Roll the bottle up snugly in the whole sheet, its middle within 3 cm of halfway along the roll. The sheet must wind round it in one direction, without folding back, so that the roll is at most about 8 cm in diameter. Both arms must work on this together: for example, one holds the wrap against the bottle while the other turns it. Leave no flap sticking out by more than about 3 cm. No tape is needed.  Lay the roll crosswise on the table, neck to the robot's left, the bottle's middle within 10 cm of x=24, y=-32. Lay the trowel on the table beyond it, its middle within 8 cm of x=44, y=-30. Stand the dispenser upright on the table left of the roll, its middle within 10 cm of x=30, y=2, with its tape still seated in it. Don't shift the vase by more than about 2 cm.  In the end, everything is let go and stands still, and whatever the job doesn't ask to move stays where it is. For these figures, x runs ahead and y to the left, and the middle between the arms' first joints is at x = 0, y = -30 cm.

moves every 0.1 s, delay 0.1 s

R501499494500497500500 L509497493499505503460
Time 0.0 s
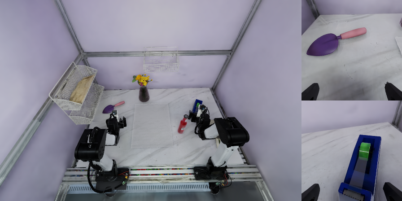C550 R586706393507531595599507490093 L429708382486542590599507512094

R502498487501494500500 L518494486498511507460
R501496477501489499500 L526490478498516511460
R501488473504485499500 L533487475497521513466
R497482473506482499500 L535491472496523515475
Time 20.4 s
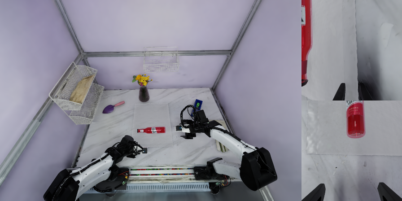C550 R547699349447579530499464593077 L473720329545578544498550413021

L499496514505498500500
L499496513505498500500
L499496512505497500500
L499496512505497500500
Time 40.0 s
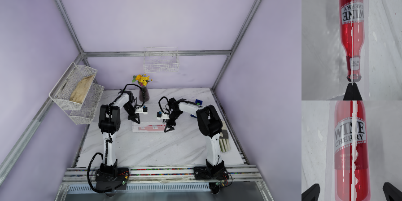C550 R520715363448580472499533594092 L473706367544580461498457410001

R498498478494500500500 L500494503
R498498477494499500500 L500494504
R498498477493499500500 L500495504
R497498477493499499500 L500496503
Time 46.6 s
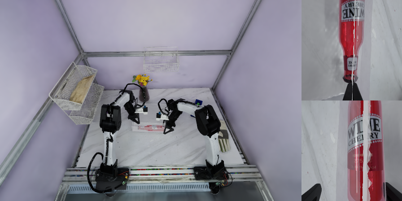C550 R519713357448575459503549587087 L472706367541581458498455411002

R499501506484501502494 L502503513506498498500
R500502507490500502494 L502503513506498498500
R501504509495500502494 L502503513506499498500
R501505510498499501494 L503503513506499498500
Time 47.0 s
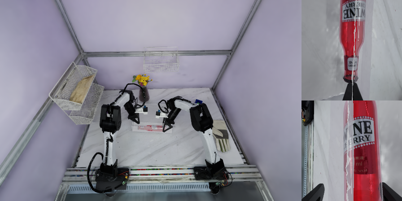C550 R518713358446565446504566575079 L472706367541581458498455411002

R501506511501499501494 L503503513506499498500
R501506511503499501494 L503502512506499498500
R504506511505499499494 L503502512506499497500
R506505511506499498494 L503502512506499497500
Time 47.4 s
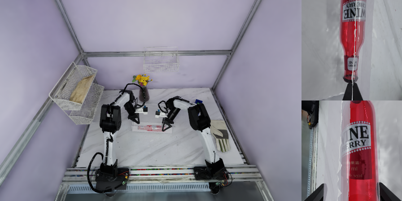C550 R516714359444560443503570572071 L472706367541581458498455411002

R506505511506499498494 L503502512506499497500
R506504510506499498494 L503502512506498497500
R506503510506499498494 L503502512506498497507
R506503510506499498495 L503502512506499497500
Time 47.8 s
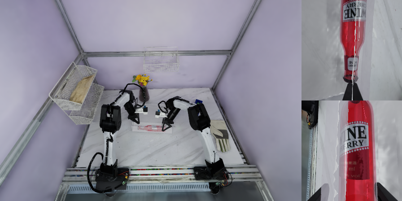C550 R516714359444560443502570572066 L472706367540581458499455411003

R506503510506499498495 L503502512506499497500
R506503509506499498507 L503502512506499497500
R506503509506499498500 L503502512506499497500
R506503509505499498500 L503502512506499497500
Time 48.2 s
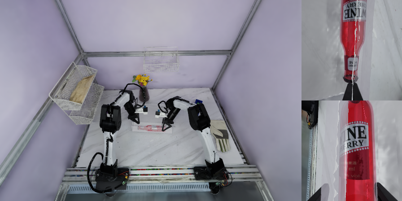C550 R516714359444560443503570572066 L472706367540581458499454411003

R505503509505499498500 L503502512506499497500
R504503508505499499500 L503502512506499497500
R503504505503499499500 L502502511505499498500
R502504503 L502502510505500498500
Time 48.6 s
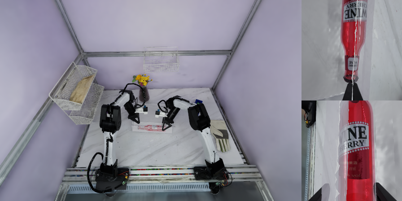C550 R517714360445562444503568573064 L472706368541581459499455411003

R502503503 L502502510505500498500
R501503503 L502502509505500498500
R501503502 L502502509505500498500
R501503502 L502502509505500497500
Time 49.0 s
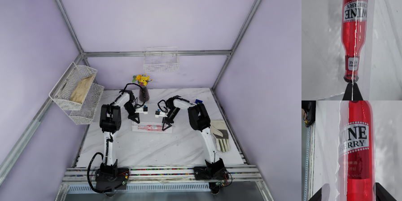C550 R517714360446563445502567574064 L473706368541582459499456410003

R501503502 L502502509505500497500
R501503502 L502502509505500498500
R501503501 L502502508504500498500
R501503501 L502502508504500498500
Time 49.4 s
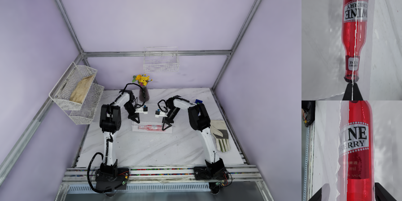C550 R517714361446563445502567574064 L473706369541582460500456410003

R501503500 L502502508504500498500
R501503500 L502502508504500498500
R501503500 L502502507504500498500
R501502500 L502501507504500498500
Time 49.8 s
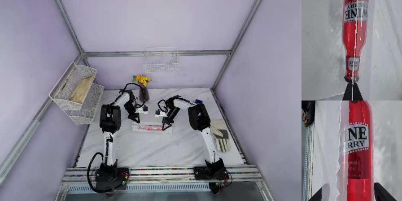C550 R517714361445563445502566575064 L473706369541582460500456410003

R501502499 L502502507504500498500
R501502499 L502502507504500498500
R501502499 L501501506503500498500
R501502498 L502501506503500498500
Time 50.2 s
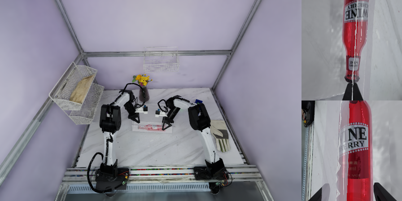C550 R517714361445564446502566575064 L473706369541582461500457410003

R501502498 L502501506503500498500
R501502497 L501501505503500498500
R501502497 L501501505503500498500
R501502497 L501501505503500498500
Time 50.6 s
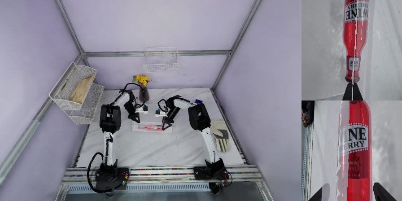C550 R517714361445564446502566575064 L473706369541582461500457410003

R501502497 L501501505503500498500
R501502496 L501501504502500498500
R501502496 L501501504502500498500
R501502495 L501501504
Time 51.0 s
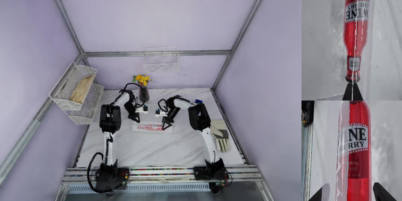C550 R517714362445564446502565576064 L473706370541583462500458409003

R501502495 L501501503
R501502495 L501501503
R501502495 L501501503
R501502495 L501501503
R501502494 L501501503
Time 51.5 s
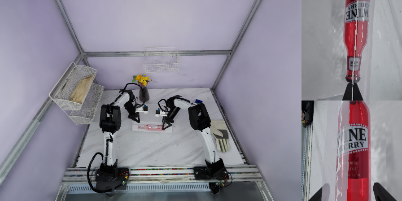C550 R517714362445564447502565576064 L473706370541583462500458409003

R501502494 L501501503
R501502493497500499500 L501501502
R501501492496500498507
R501501491496500498500
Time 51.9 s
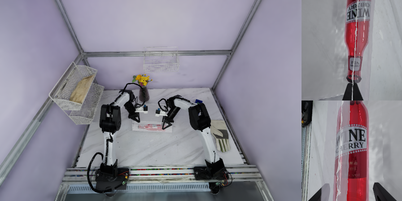C550 R517715363444565448502564577064 L473706371542583463500460409003

R501501491496500498500
R501501491496500498500
R501501493496501498490 L502502510503502498540
R501501495496502498490 L504505521506504498540
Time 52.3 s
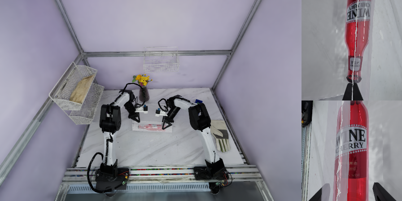C550 R517715363445565448502564577061 L473707371542584464500461408011

R500500496496503499483 L505503527508506497540
R499498499496504499487 L506494525508507497535
R499498499496504499490 L506490519508508496526
R498498498497503500490 L506489513507508496509
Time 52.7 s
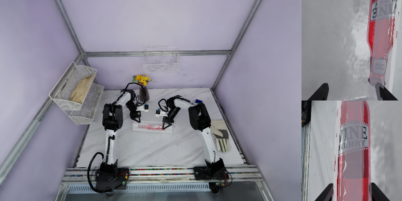C550 R518715363445565448503564577052 L473713381540586470501466406072

R498498497497502500490 L505490507505508496500
R498498496497501500490 L505492506504507496500
R498498496 L504493504504507496500
R498498496 L504495503504507496500
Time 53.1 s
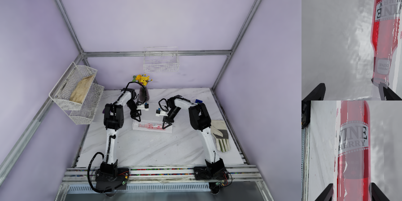C550 R518715364444565449505565576052 L474713383540587470500467406076

R499498496 L502485505508507495500
R499499497 L500476508512507495500
R500499497 L501469507517507494500
R500499497 L501462506522506493500
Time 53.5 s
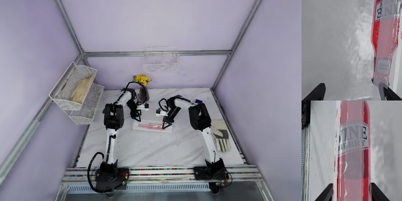C550 R518715364444565449505565576052 L474713383540587471500468405076

R500499497 L501458498526506493500
R500499497 L501456492529506493500
R500499497 L501459481528506492500
R500499497 L503464476527506492500
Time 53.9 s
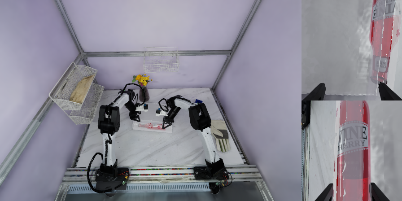C550 R518715364444565449506565576052 L473708381542590488499488401076

R500499497 L504471474527507493500
R500499497 L505475475527507493500
R500499498 L505478478527507493500
R500499498 L506479480527507493500
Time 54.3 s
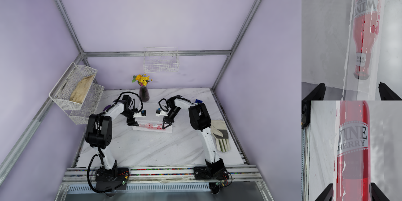C550 R518715364444565448505565576052 L471706371545589507499509400076

R500499498 L508481482528508494500
L508482483528508494500
L508483489527508494500
L508484495527508495500
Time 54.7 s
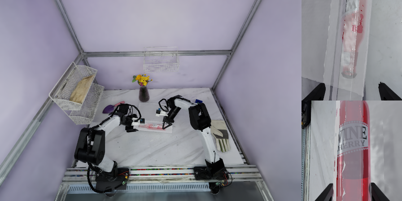C550 R518715363444565448505565576052 L470707363549584525499530405076

L508487499524508496500
L508490500520508497500
L508489501517508497500
L507489500513508498500
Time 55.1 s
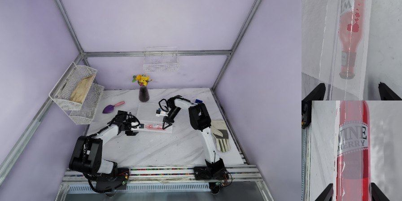C550 R518715363444564448505566575052 L470709362551577538500545411076

L507489498510508499500
L506490496508508499500
L506492494506508500500
L506491493505508500500
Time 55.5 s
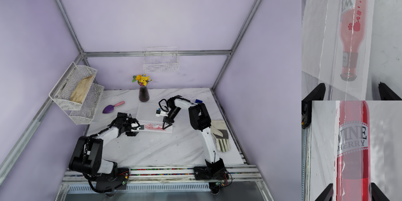C550 R518715363444564447505566575052 L471710362552574542500549413076

L506489494505508500500
L506489495505508500500
L506489494505508500500
L506490494504508500500
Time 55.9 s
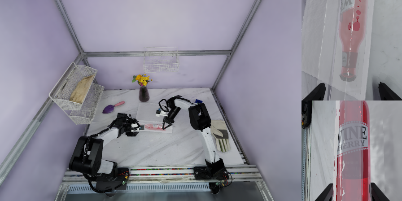C550 R518715363444564447505566575052 L471710363552574543500550413076

L505490493504508500500
L505491493503507500500
L505493494502506500500
L505497494500504499500
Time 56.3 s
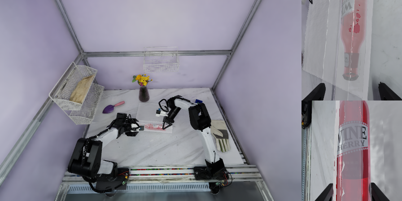C550 R518715363444564447505566575052 L471708362553572544496553416076

L503500496
L501499499
hold
hold
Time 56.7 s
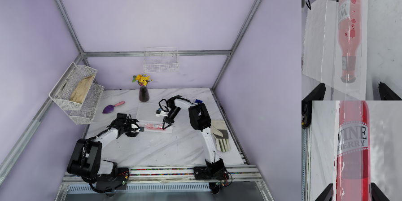C550 R518715363444564447506566575052 L472708361555572541494553415076

L499499502
L499499502
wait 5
L499505493493502501510
L499511485486504501510
L499511486479504502506
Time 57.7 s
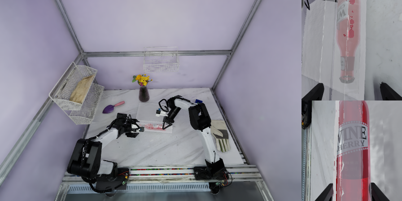C550 R518715363444564447506566575051 L472708360556573539493551414083

L498512489474502502500
L497508494473501503500
L496505495473500503500
L497502498475500502500
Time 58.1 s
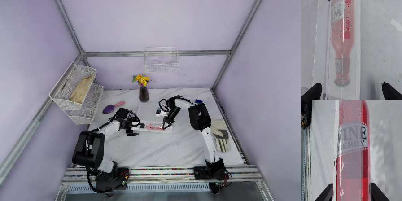C550 R518715363444564447506566575051 L473709360555580523491533406086

L497500500477500502500
L497502501480500501500
L498504500484500501500
L497506498487500501500
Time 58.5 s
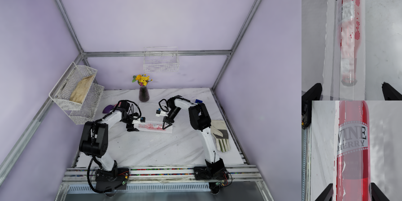C550 R518715363444564447506566575051 L473707365553584510491518402086

L498507498490501500500
L498507499492501500500
L498508502493500500500
L498507502494500500500
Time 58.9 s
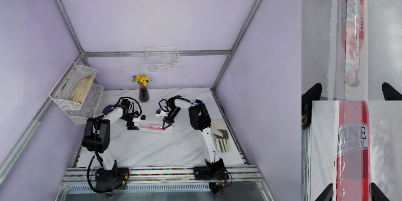C550 R518715363444564447506566575051 L473707367553585505490512401086

L498508501495500500500
L497508500496500500500
L497508498496500500500
L497507498496500500500
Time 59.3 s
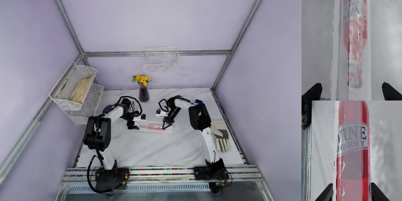C550 R518715363444564447506566575051 L474708368552585504490511401086

L498506498496500500500
L498506498496500500500
L498506498496500500500
L498505498497500500500
L498502498
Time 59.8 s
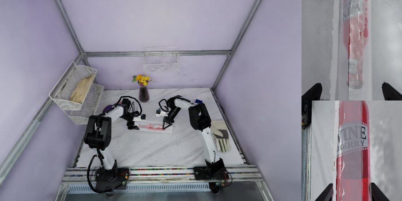C550 R518715363444564447506566575051 L473710368552585503491509401086

L499500498
hold
hold
hold
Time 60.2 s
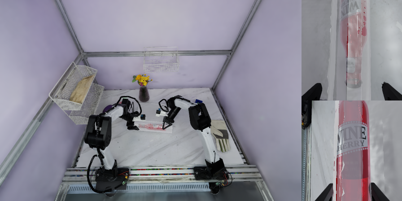C550 R518715363444564447506566575051 L473710368552585502490508401086

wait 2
L500494499
L500487499501500500500
L500482499505500499500
L500479500509500499500
L500481494513500498500
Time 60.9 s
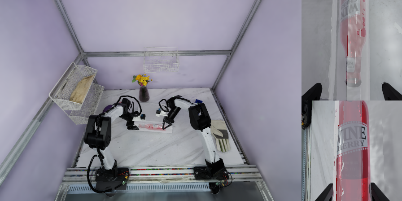C550 R518715363444564447506566575051 L473708367553585502490508401086

L500488488514500498500
L500500486511500499500
L501507490508500499500
L501511495505500500500
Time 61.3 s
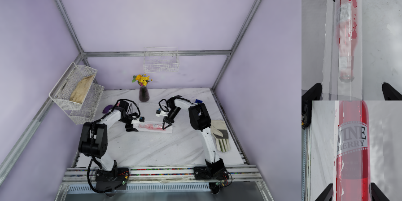C550 R518715363444564447506566575051 L472706363554584509491517402086

L501514496503500500500
L502509498501500501500
L502507498498500501500
L502504502497500501500
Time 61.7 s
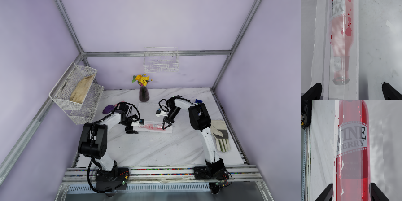C550 R518715363444564447506566575051 L472709361554584510491518402086

L501503506495500501500
L502501510496500501500
L503501512496500501500
L502504513
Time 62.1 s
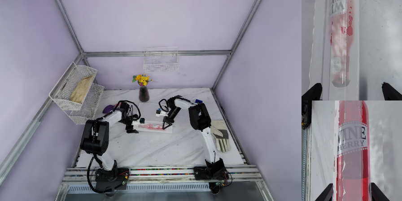C550 R518715363444564448506566575051 L472710362553584504490511401086

L502507515499500501500
L501510514
L500511513
R499499498 L499512511502500501500
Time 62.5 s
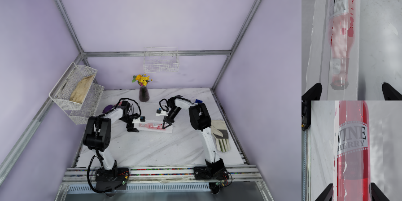C550 R518715364443564448508567574051 L473711364554584500490507401086

R498499498501498501490 L499515509
R499500498501498501490 L498517508502500503500
R498499498501497501490 L498519507502499504500
R498499498501497501490 L497520506501499504500
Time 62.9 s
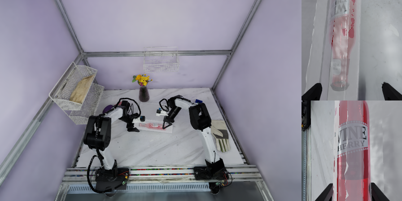C550 R518715364443564448509567574051 L473711365556583500490507401086

R498499498501498502490 L497521504501499504500
R498499498501498502490 L496520503500499505500
R498499498501498502490 L495520503500499505500
R497499498501498502490 L495519503500499505500
